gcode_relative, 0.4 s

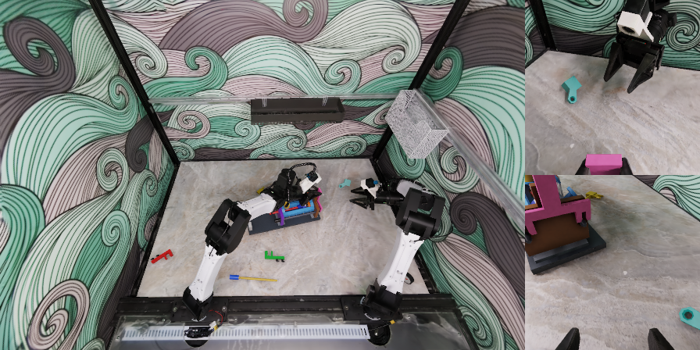R 434 -342 80, 32 88 -36, 94 -33 3, 49. L 411 -163 151, 22 -93 -29, -97 -23 2, 21. Camera -114 61 905, 64 1 -77, -1 -100 -2

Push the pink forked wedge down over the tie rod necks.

T1 G91 G1 X0.0 Y0.0 Z0.0 A0.0 B0.0 C0.0 S50.2
T2 G91 G1 X-0.5 Y-0.3 Z0.5 A0.0 B0.0 C0.0 S0.0
